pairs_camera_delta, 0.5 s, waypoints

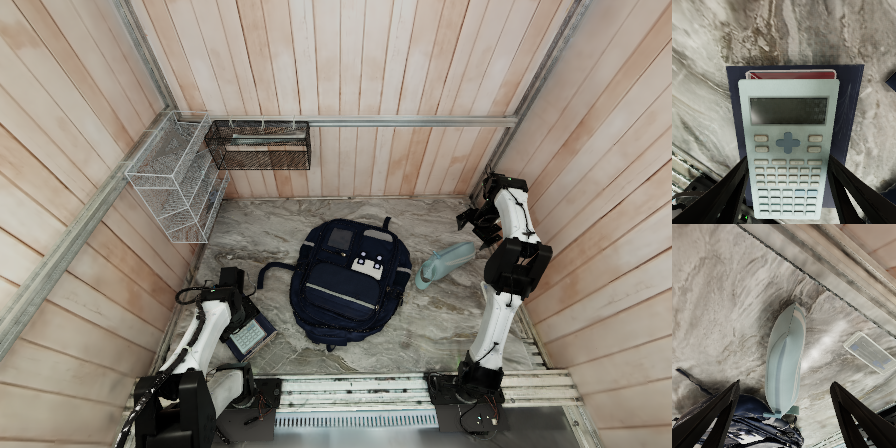R 465 46 939, -2 60 80, 52 69 -51, 93. L -296 303 833, -16 52 84, 71 -53 47, 78. Camera 888, 0 -63 -78

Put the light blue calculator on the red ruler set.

R: position x=+0 y=+0 z=+0 rotation rx=-0.1 ry=-0.2 rz=+0.2 grip=+1 | L: position x=+1 y=-2 z=+5 rotation rx=+1.2 ry=+0.7 rz=-0.6 grip=-11
